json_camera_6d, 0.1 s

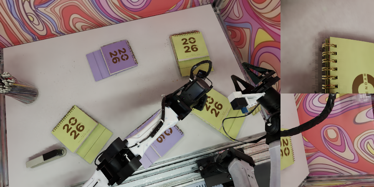R 322 -68 576, -55 -74 38, 10 -52 -85, 60. L 256 11 780, 59 -12 80, 77 37 -52, 14. Camera 790, 0 -29 -96
{"right": {"position": [0.322, -0.068, 0.576], "rotation": [-0.828, 0.430, -0.361, 0.102, -0.517, -0.850], "gripper": 0.060}, "left": {"position": [0.256, 0.011, 0.780], "rotation": [0.234, -0.923, -0.307, 0.774, 0.368, -0.515], "gripper": 0.014}}

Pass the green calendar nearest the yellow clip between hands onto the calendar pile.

{"right": {"position": [0.322, -0.068, 0.576], "rotation": [-0.827, 0.430, -0.362, 0.102, -0.518, -0.849], "gripper": 0.060}, "left": {"position": [0.256, -0.006, 0.752], "rotation": [0.198, -0.917, -0.346, 0.765, 0.365, -0.531], "gripper": 0.000}}
